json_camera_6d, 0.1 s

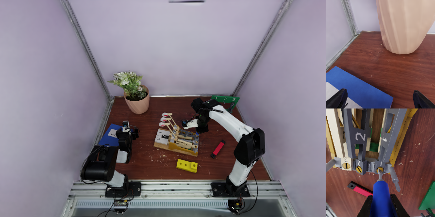R 231 142 834, 2 62 78, 7 -78 62, 23. L -247 139 917, -18 -54 82, 98 -8 16, 86. Camera 884, -1 -64 -77
{"right": {"position": [0.231, 0.142, 0.834], "rotation": [-0.998, -0.038, 0.059, 0.066, -0.781, 0.621], "gripper": 0.023}, "left": {"position": [-0.247, 0.139, 0.917], "rotation": [0.022, -0.835, -0.549, 0.983, -0.081, 0.163], "gripper": 0.086}}

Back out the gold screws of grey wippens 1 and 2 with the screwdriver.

{"right": {"position": [0.231, 0.142, 0.834], "rotation": [-0.997, -0.041, 0.060, 0.070, -0.778, 0.624], "gripper": 0.012}, "left": {"position": [-0.247, 0.139, 0.917], "rotation": [0.021, -0.835, -0.550, 0.983, -0.082, 0.162], "gripper": 0.086}}
